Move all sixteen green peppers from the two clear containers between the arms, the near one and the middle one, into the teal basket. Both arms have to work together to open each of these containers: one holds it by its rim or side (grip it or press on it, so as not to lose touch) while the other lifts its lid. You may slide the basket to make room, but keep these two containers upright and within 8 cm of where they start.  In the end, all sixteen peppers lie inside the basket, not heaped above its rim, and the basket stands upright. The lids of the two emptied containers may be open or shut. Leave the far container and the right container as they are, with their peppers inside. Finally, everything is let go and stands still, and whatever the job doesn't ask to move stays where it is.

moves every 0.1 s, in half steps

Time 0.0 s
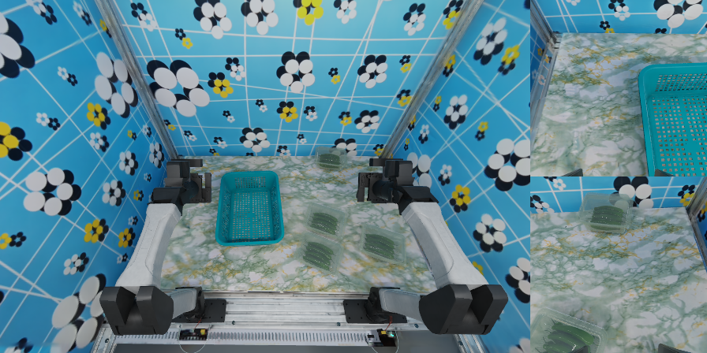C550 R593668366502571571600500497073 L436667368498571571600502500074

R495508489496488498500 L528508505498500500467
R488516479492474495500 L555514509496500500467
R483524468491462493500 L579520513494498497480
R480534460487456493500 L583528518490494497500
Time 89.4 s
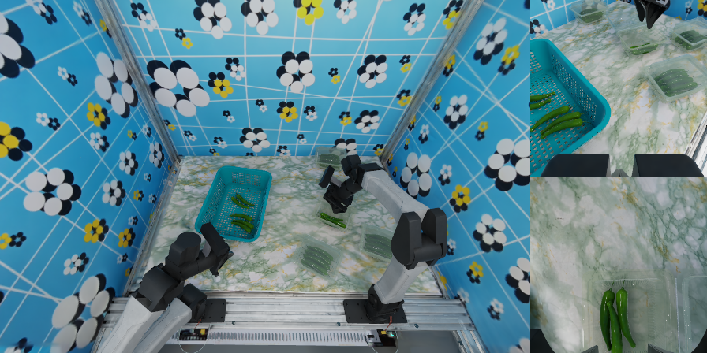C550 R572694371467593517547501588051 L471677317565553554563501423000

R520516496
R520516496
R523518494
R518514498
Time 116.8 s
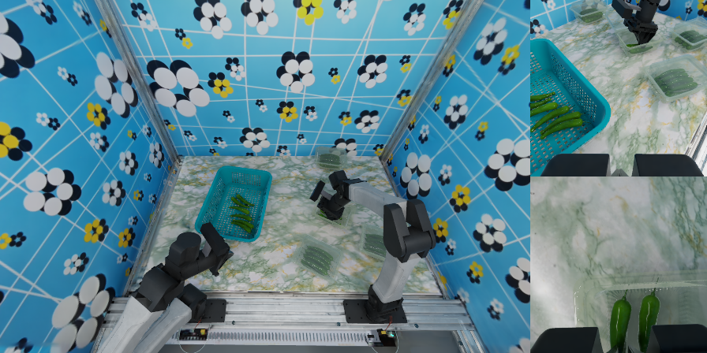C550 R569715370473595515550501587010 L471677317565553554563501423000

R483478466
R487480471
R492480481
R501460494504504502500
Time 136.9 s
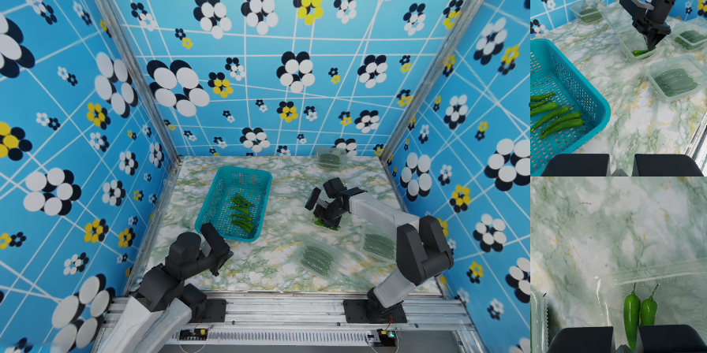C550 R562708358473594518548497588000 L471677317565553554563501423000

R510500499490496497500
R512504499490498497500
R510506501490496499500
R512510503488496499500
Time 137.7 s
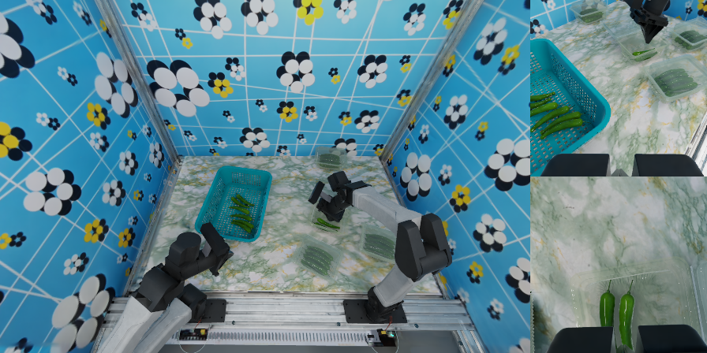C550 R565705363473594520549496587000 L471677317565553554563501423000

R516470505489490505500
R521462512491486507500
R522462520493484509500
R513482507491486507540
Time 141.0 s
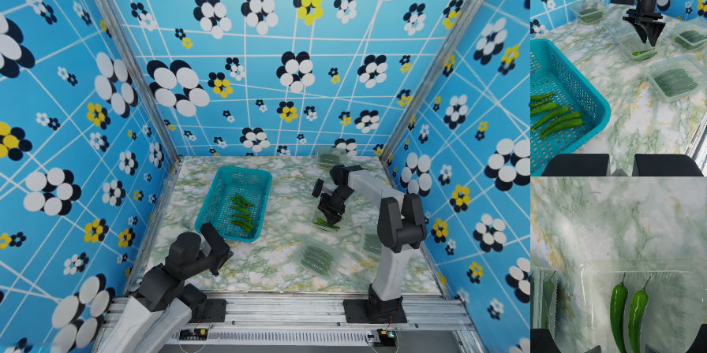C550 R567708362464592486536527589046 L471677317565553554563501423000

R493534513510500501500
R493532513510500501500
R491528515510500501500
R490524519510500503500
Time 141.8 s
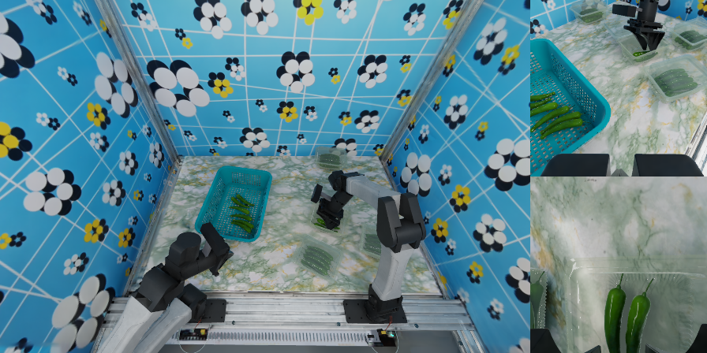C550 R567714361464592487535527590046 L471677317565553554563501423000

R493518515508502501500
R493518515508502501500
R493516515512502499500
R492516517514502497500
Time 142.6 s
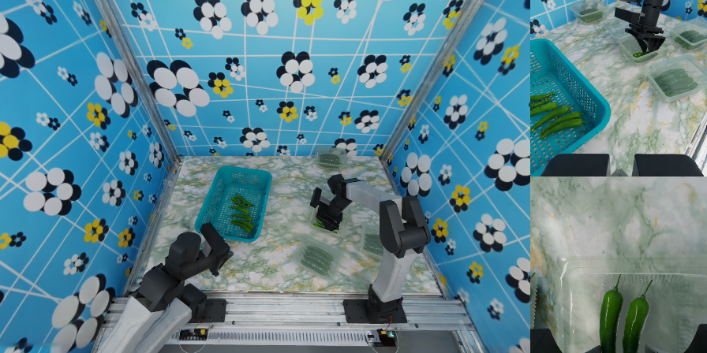C550 R566717361465594494535519592045 L471677317565553554563501423000

R496506522514504495500
R498506522513504495500
R498506522513504495500
R498506522513504495500
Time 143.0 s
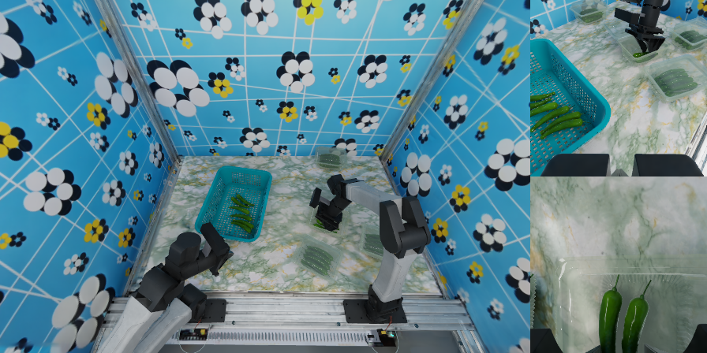C550 R566717361466594494535518592044 L471677317565553554563501423000

R496504520512502497500
R498504520512502497500
R498504520512502497500
R498504520510502497500
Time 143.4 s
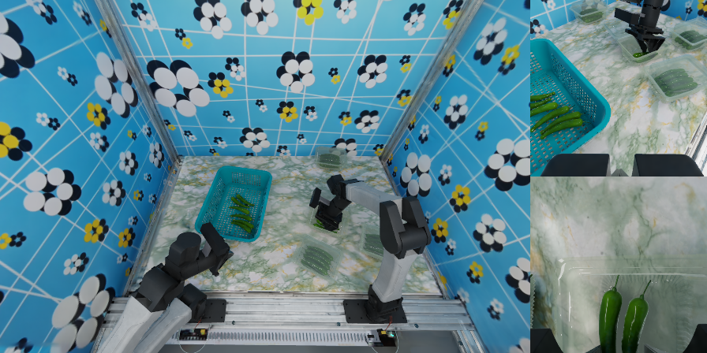C550 R566717361466594495535518592044 L471677317565553554563501423000

R496504520510502499500
R496504520510502499500
R496504520510502499500
R497506514518502496500
R497506510525502492500
R497506508523502492500
R499510514521502492500
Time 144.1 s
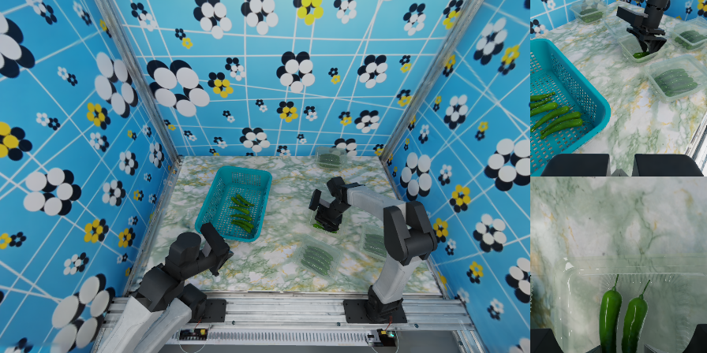C550 R566717360468595502535510593044 L471677317565553554563501423000

R504512520519504492500
R506512527519502492500
R505512531517502492500
R505512529515502493500
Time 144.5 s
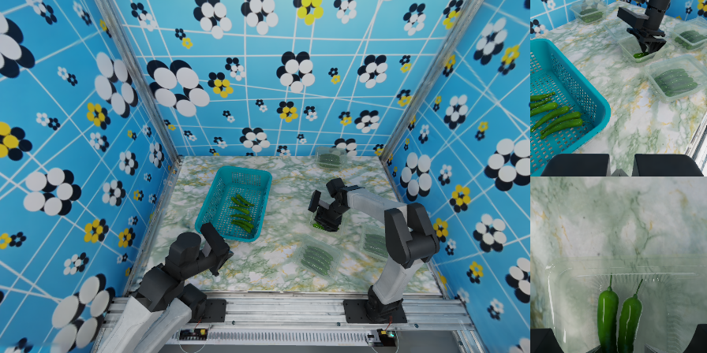C550 R566717361469595507536505593043 L471677317565553554563501423000

R506508525511502495500
R504502520508502497495
R502502518508502497495
R502502516506502497495
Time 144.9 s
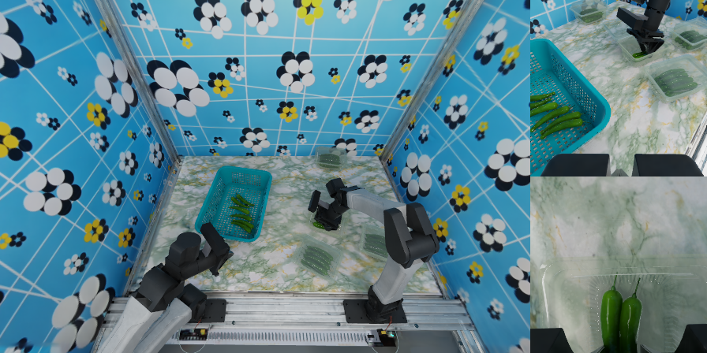C550 R566718362470595509536503593035 L471677317565553554563501423000

R503502514504502498490
R503502512504502498490
R501502508502502498490
R501502506502502500490
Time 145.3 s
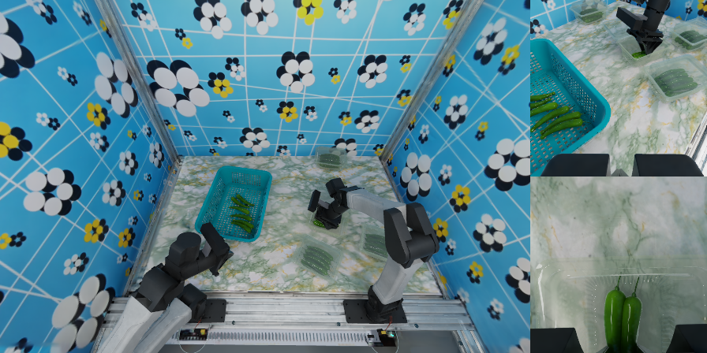C550 R566718363471595510536501593026 L471677317565553554563501423000

R501502506502502500495
R501502506502500500490
R501502506502500500495
R501502506502500500495
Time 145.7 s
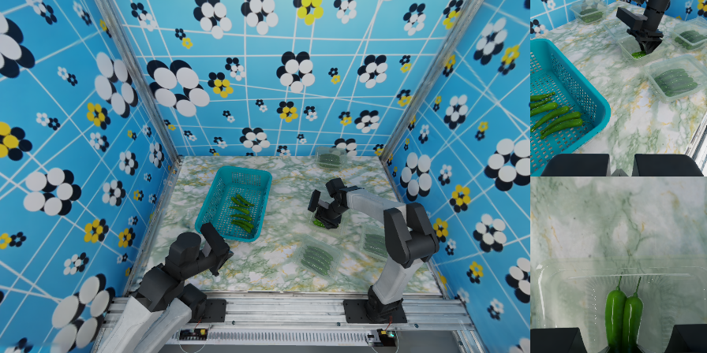C550 R566718363471595510536501593024 L471677317565553554563501423000

R501502506502500500495
R501502506502502500505
R501502506
R499502506
R499502506
R500502504
hold
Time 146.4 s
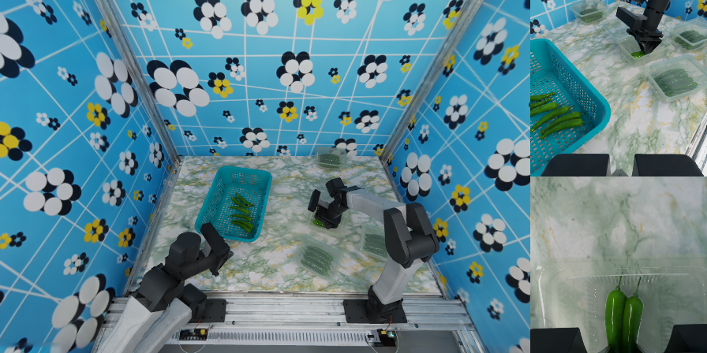C550 R566718364471595511536500593024 L471677317565553554563501423000

hold
hold
hold
hold
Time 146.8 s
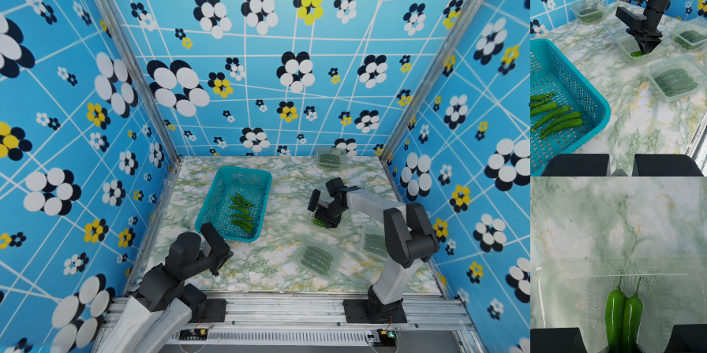C550 R566718364471595512537500593024 L471677317565553554563501423000

hold
R502472498
R504442500
R504440498
R504414498
R507398491
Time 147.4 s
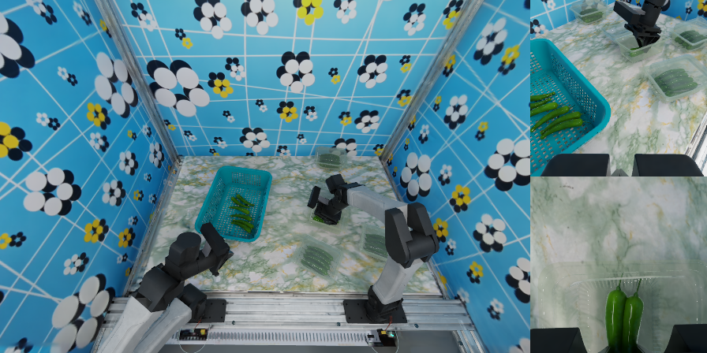C550 R566714366471595513537499593024 L471677317565553554563501423000

R507404485
R499394484
R492386477498498502500
R466384479499498506500
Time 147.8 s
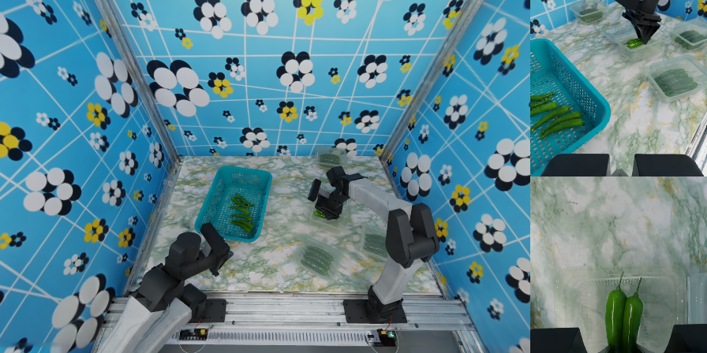C550 R565705369472595512537499593024 L471677317565553554563501423000

R444392481503498512500
R426406473501498514500
R416414470501498516500
R414416474500500518500
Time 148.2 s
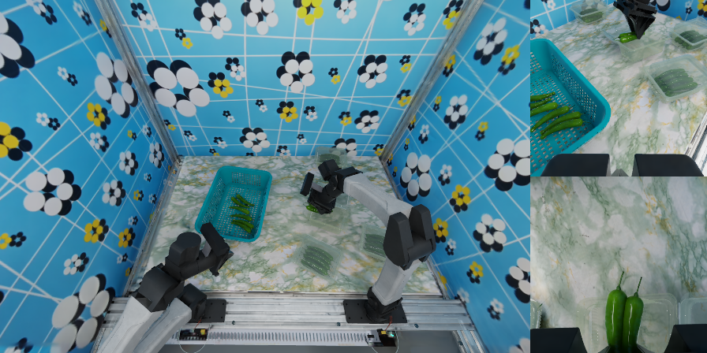C550 R556697370469594515535497594024 L471677317565553554563501423000

R414420478500500520500
R412426478498500520500
R412436476496500520500
R412446476492500519500
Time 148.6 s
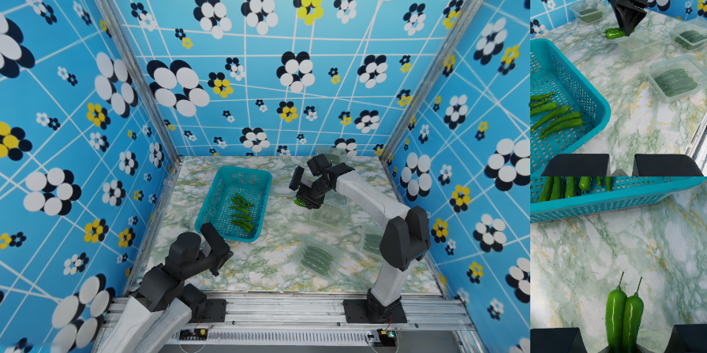C550 R541689371462590520534494594024 L471677317565553554563501423000

R412454476492500519500
R410454479494500520500
R407454481496498520500
R403454487498498522500
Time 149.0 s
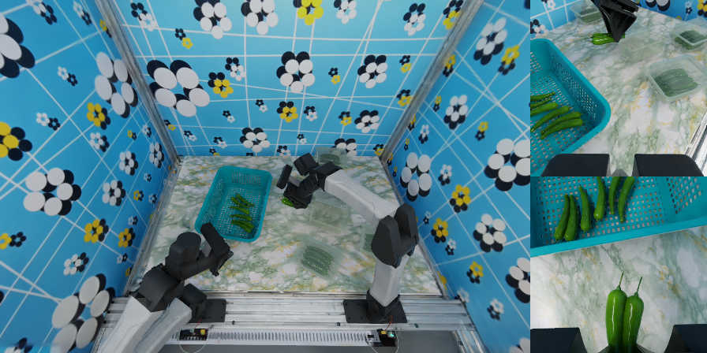C550 R528687371457588518534497594024 L471677317565553554563501423000

R400454493500498522500
R400456495502498522500
R400456495502498522500
R402456495502498522500
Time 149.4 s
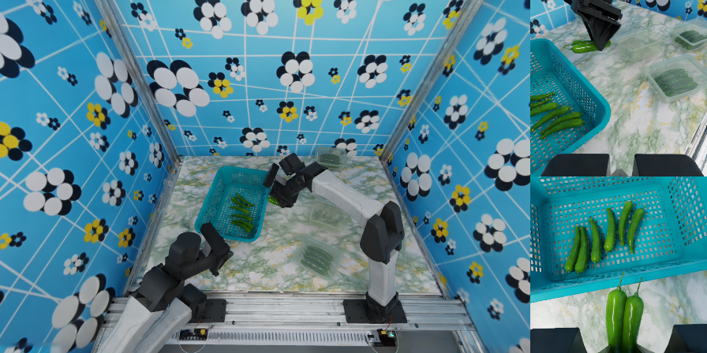C550 R515687372452586519534498594024 L471677317565553554563501423000

R402454495504498522500
R402454495504498522500
R402454495504498522500
R402454497502498522500
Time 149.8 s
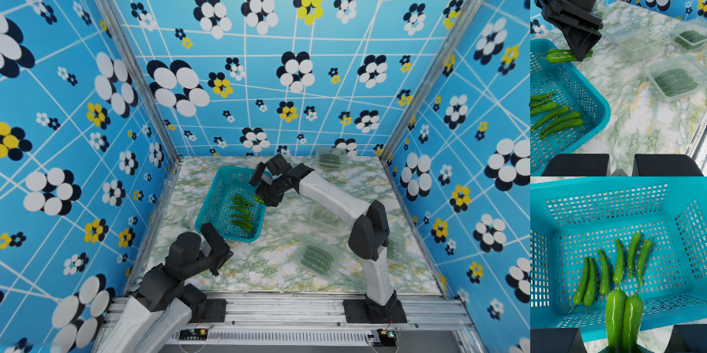C550 R498686373445581521533498594024 L471677317565553554563501423000

R406454497502498522500
R408458497502498520500
R408460493502498520500
R414480492502498516500
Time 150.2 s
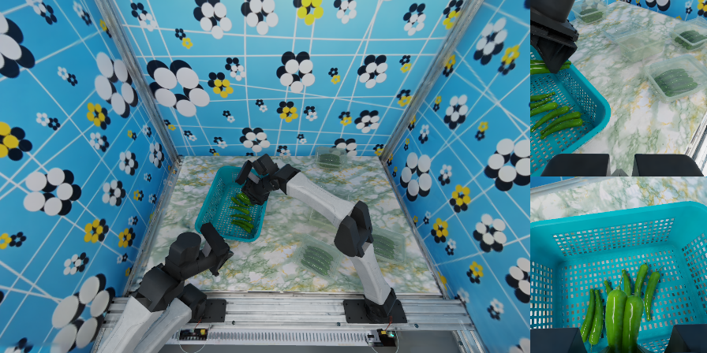C550 R484685375439576522532498595024 L471677317565553554563501423000

R423498491501498510500
R447524491496498500500
R464540495495500491500
R487550493493500485500
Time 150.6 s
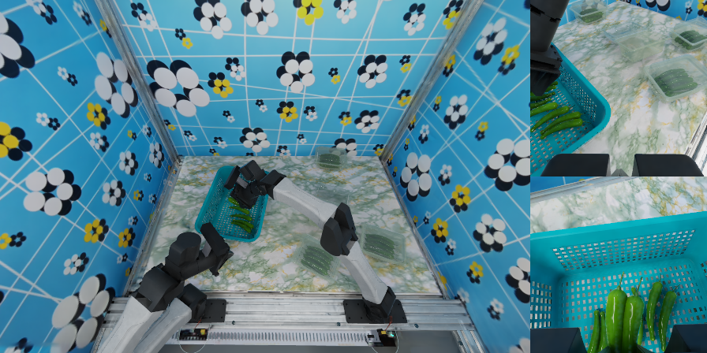C550 R474694375438576521531499595024 L471677317565553554563501423000

R503548488492502483500
R510528483491500485500
R512518479493500487500
R510508481495498489500
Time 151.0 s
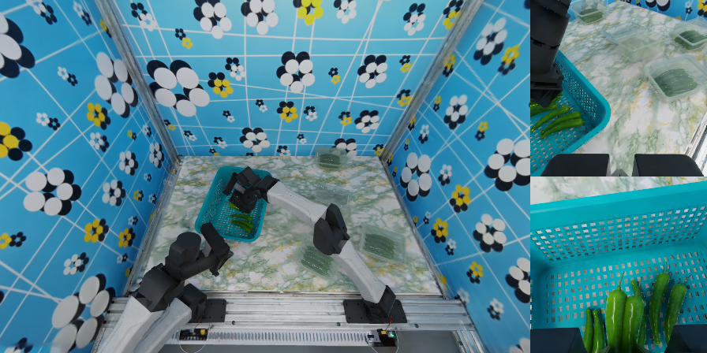C550 R473704376443580520532499595024 L471677317565553554563501423000

R508506479495498489500
R508508479493498489500
R508510479493498489500
R508502479493496491500
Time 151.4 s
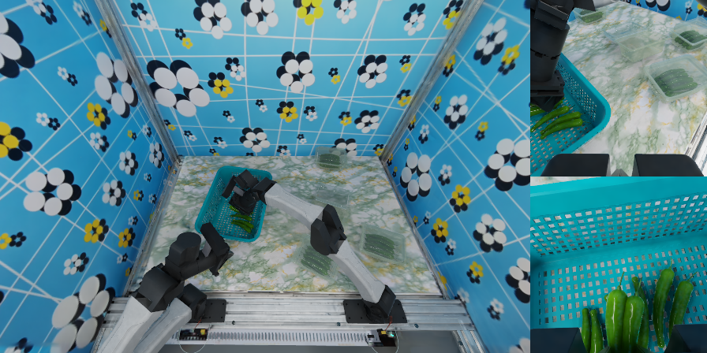C550 R473709376447582520532499595024 L471677317565553554563501423000

R510494479495496491500
R508490481495496493500
R508490479495496493500
R508492479495496493500
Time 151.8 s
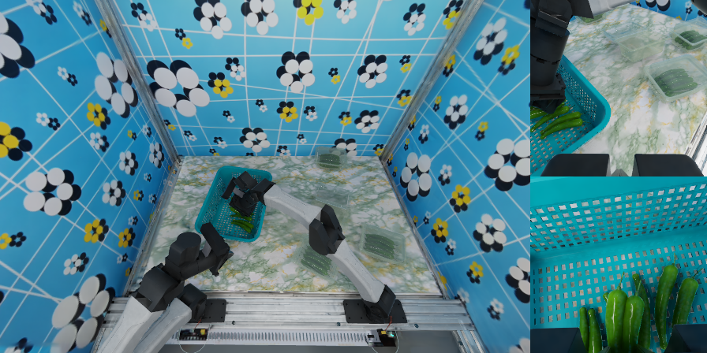C550 R474712376448583519533499595024 L471677317565553554563501423000

R508490479495496493500
R508486479495496493500
R506482478495496493500
R506478478496496496526
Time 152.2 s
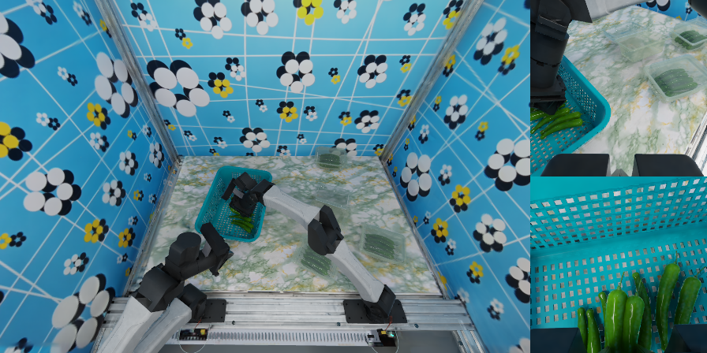C550 R473713376449584519533499594028 L471677317565553554563501423000

R508476479496496496526
R510478477494496495517
R510478479494496495500
R510476483
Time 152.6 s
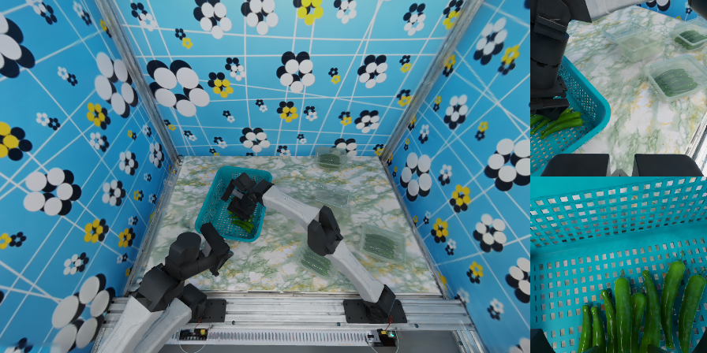C550 R474713375450585517532500595050 L471677317565553554563501423000

R507478491
R505484494
R500482498
R496482502
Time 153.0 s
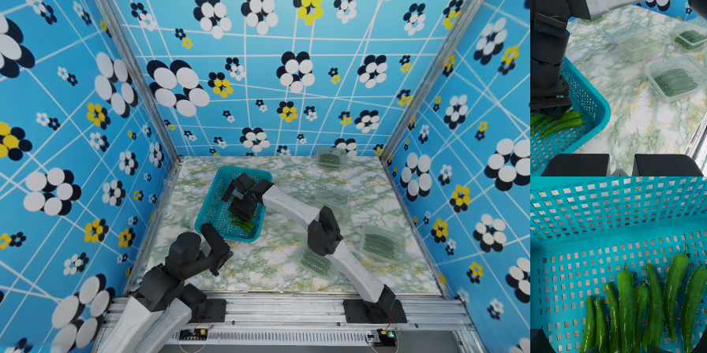C550 R475713373452586516532501595050 L471677317565553554563501423000

R496482504
R494482503
R494482503
R496484504
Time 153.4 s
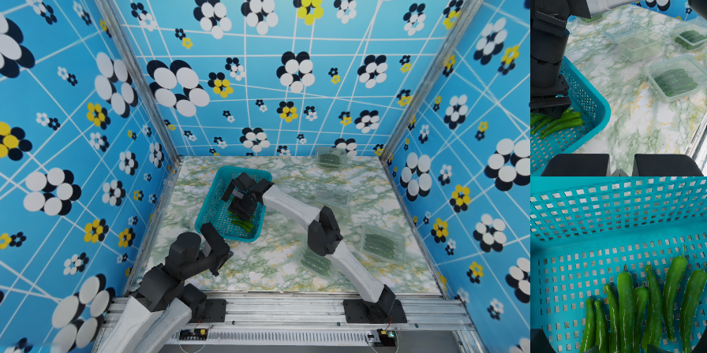C550 R475712374452586516532500595050 L471677317565553554563501423000

R496488502
R498490500
R498492500
R498494500
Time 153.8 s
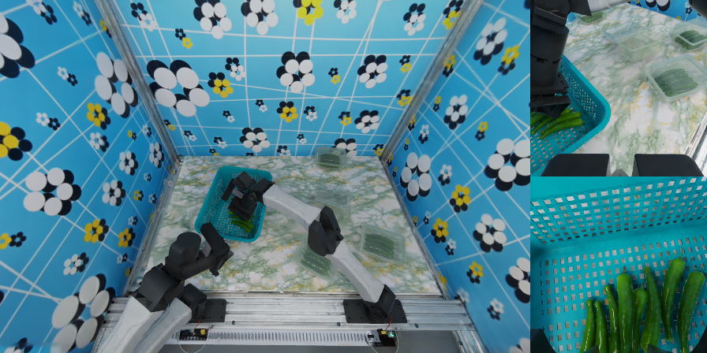C550 R475711374451586516531500595050 L471677317565553554563501423000

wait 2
R500504500
R500506500
R500506500
R500504500
R500504500
R500506500
R500506500
R498474502504500504500
R496444502509500509500 L500498500
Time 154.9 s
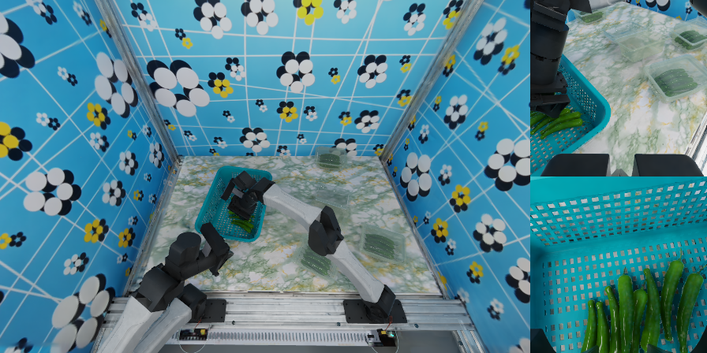C550 R475709374450585517531500595050 L471677317565553554563501423000

R496440502509500509500
R504422498509500513500
R512418497507500513500
R521426494503500512500
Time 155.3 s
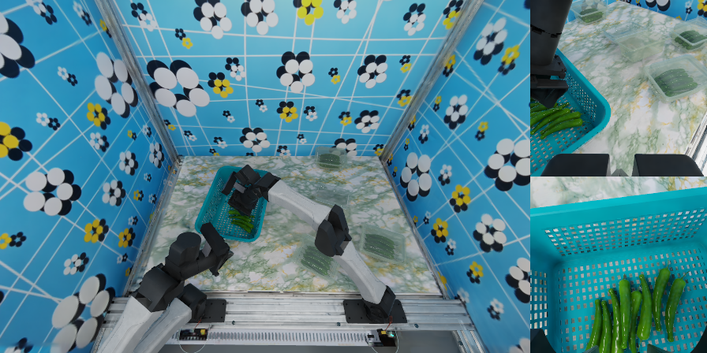C550 R475698373446582520531498595050 L471677317565553554563501423000

R529432489501502512495
R538444477499502510495
R551462471500506500490
R555472469501510494490
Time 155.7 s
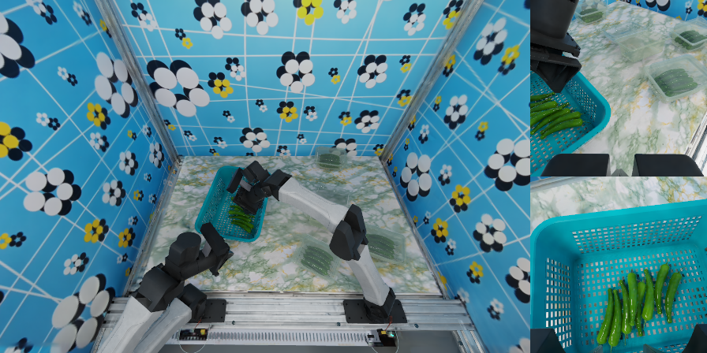C550 R481686366443580519530499596036 L471677317565553554563501423000

R557488465503512488490
R562502460503514484490
R566512456504518480490
R561514453504518482490
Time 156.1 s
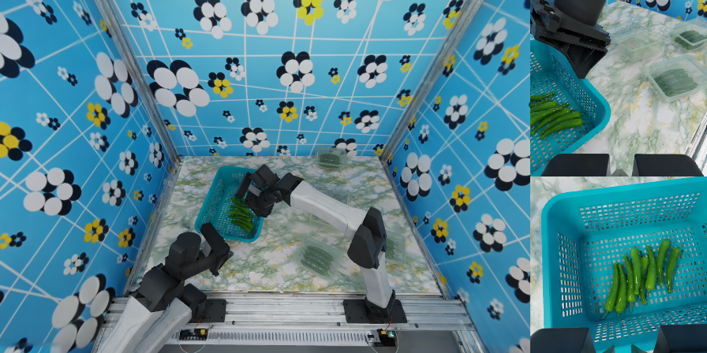C550 R492684358449583520532497595018 L471677317565553554563501423000

R559512453506518482491
R560512455506518482490
R562510458508518483496
R564512456506518482495
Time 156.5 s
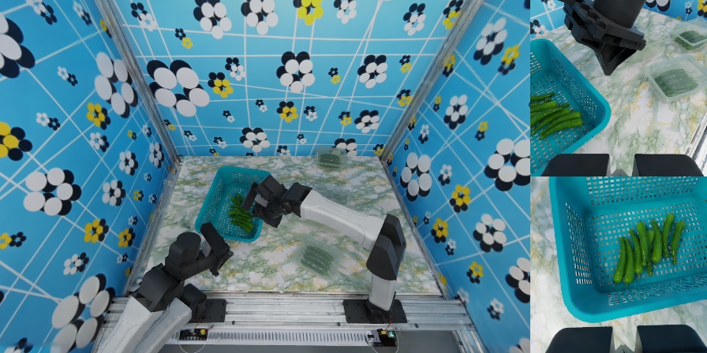C550 R500683349455586523534493594000 L471677317565553554563501423000

R567514454506518480500
R567514452504518480500
R571518448504520478500
R575520445502520476500
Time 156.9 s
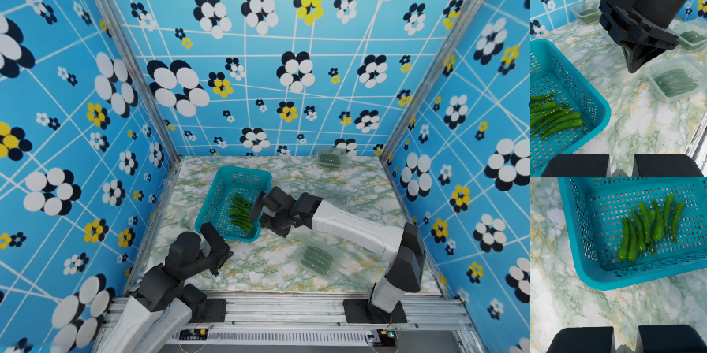C550 R508682341461588527537488592000 L471677317565553554563501423000

R582522443500520474500
R584522444501520472500
R586522444501520472500
R588522442501520472500
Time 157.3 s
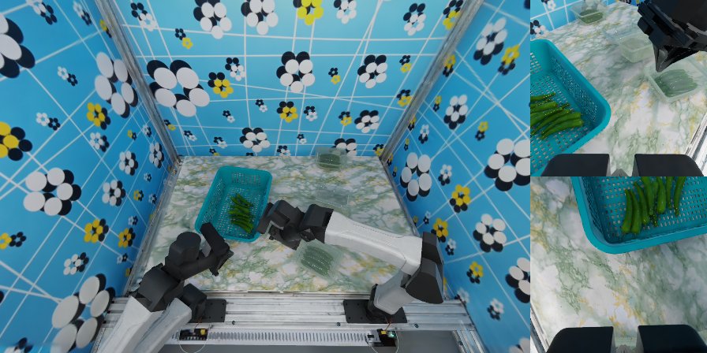C550 R518682330469590530540483590000 L471677317565553554563501423000

R588524442501520472500
R588524442501520470500
R584532442501520470500
R582540439501520468500
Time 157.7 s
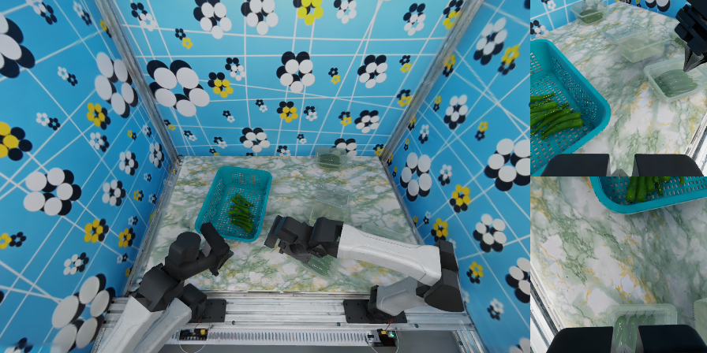C550 R528684319478592532542479589000 L471677317565553554563501423000

R576552441503522468500
R569560444503522468500
R559568449505522470500
R551572453507522472500
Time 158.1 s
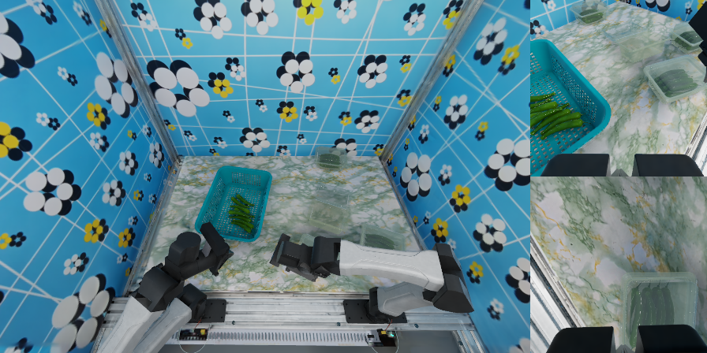C550 R535692309491594532542475587000 L471677317565553554563501423000

R539552473506520480500 L527508509486500497500
R527532490505516486500 L553516517472502495500
R518518506507514489500 L576520527461500492500
R515516507507512489500 L587512536461498486500
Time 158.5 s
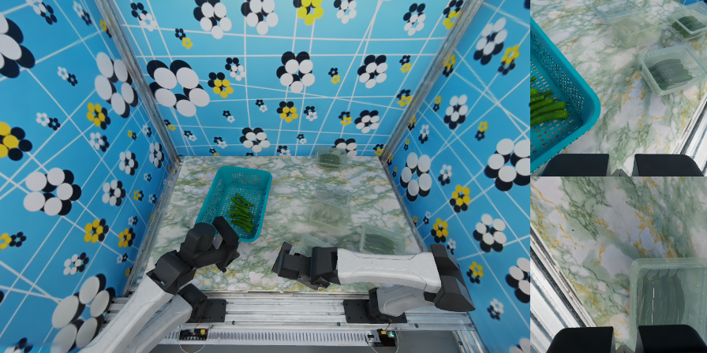C550 R537695306494594533545473585000 L477683319563565542563488423000

R515516509505510488500 L595498539466496481500
R515516509505510488500 L601488538468498475500
R516516505503506488500 L605486534468500473500
R514514503501504490500 L605490532466500473500
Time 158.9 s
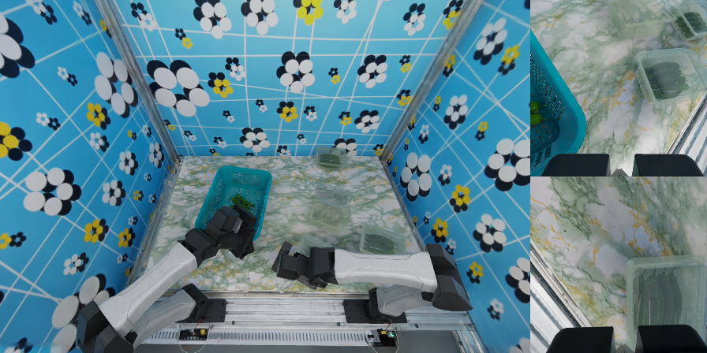C550 R538696306498594535547470583000 L489688324563573527565470430000

R512508501501502492500 L606492530464502475500
R506502501 L608490528464502475500
L608490528464502475500
L606492524462502474500
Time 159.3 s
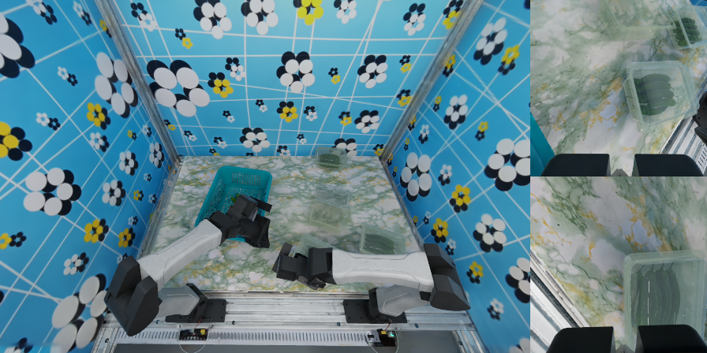C550 R539697306501594535547468583000 L501690329566574514564454439000

L604494522460504476500
L603496520458504476500
L595506517460504478500
L585516514460502478500
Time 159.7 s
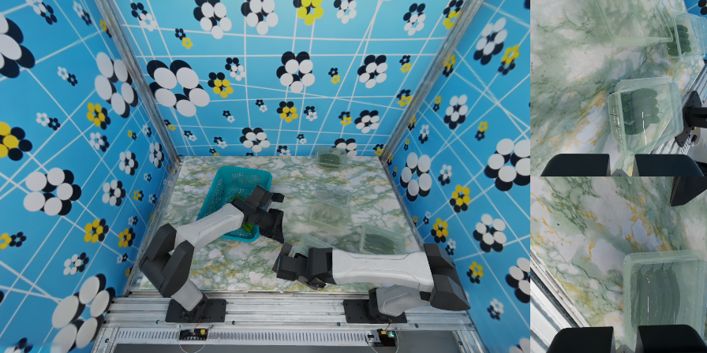C550 R539697306501594535547468583000 L515695334570571496562437453000

L567526510472502481500
L553530509483502484500
L539528508495504486500
L533524509501504486500
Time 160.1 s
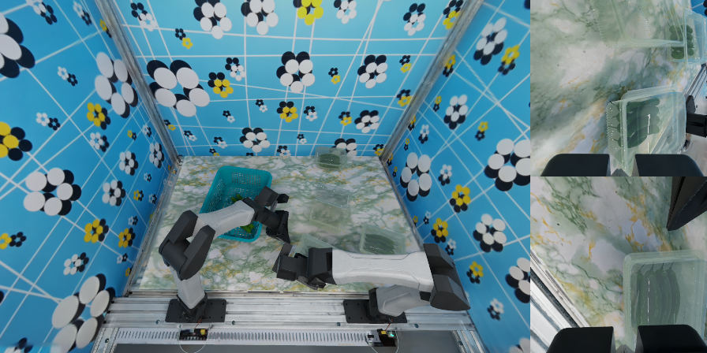C550 R539697306501594535547468583000 L521702336572569489560431461000

L526522506503504486500
L520514502503502488500
L514518497501502490500
L511522493499502494500
